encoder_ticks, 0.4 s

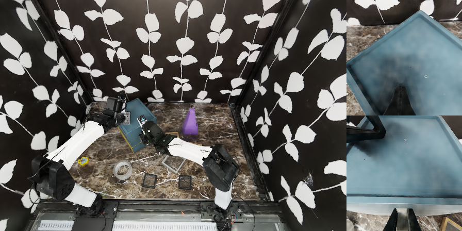R joints 53 104 75 -3 13 7, 352 96 189, 67 52 -52, 61 -79 1, 15. L joints -17 88 77 -34 -12 -10, 419 205 233, 70 -3 -71, -4 -100 0, 0. Camera -124 -57 904, 64 -1 -77, 1 -100 2
2652,3236,2905,2013,2191,2126,15,1854,3049,2922,1657,1911,1929,0

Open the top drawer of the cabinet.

2683,3100,2744,2046,2241,2153,0,1853,3055,2924,1642,1913,1930,0
